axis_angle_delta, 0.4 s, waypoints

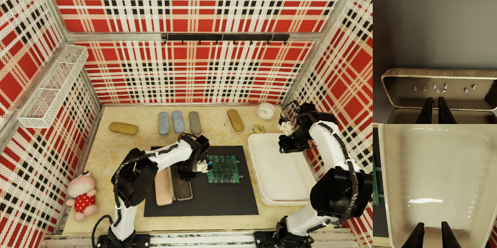R 314 -361 174, 16 2 -99, 9 -100 0, 20. L 259 70 52, 0 9 -100, -99 -15 -1, 9. Camera -128 80 895, 64 -3 -77, -2 -100 1

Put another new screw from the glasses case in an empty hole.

right position: 0.0 0.0 0.0; rotation: 0.67 -0.66 0.34 0.2; gripper: 2.0
left position: 0.2 0.4 -2.1; rotation: -0.62 0.78 0.00 1.3; gripper: 0.9
